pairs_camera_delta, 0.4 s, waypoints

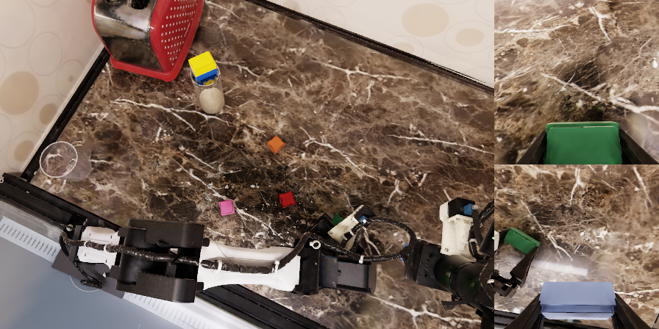R 326 169 588, 6 1 100, 97 22 -6, 63. L 214 148 732, 49 -27 83, 69 70 -19, 63. Camera 771, -1 -25 -97

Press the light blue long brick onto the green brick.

R: position x=+0 y=+0 z=-1 rotation rx=+0.3 ry=-0.1 rz=-0.6 grip=-41 | L: position x=-1 y=-2 z=+3 rotation rx=+1.4 ry=+0.4 rz=-1.4 grip=-41
